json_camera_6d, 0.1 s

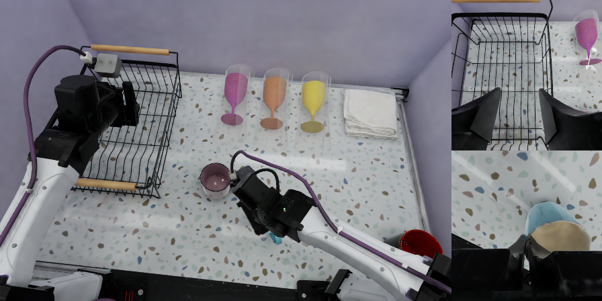R 84 187 768, -18 14 97, 86 -45 23, 6. L -253 -114 717, 8 -57 82, 100 9 -4, 57. Camera 867, 0 -44 -90
{"right": {"position": [0.084, 0.187, 0.768], "rotation": [-0.472, -0.881, 0.035, 0.862, -0.453, 0.227], "gripper": 0.006}, "left": {"position": [-0.253, -0.114, 0.717], "rotation": [0.053, -0.818, -0.573, 0.995, 0.089, -0.036], "gripper": 0.057}}

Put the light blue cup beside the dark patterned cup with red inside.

{"right": {"position": [0.096, 0.175, 0.738], "rotation": [-0.474, -0.880, 0.044, 0.864, -0.454, 0.218], "gripper": 0.000}, "left": {"position": [-0.253, -0.114, 0.717], "rotation": [0.052, -0.818, -0.573, 0.995, 0.089, -0.036], "gripper": 0.056}}
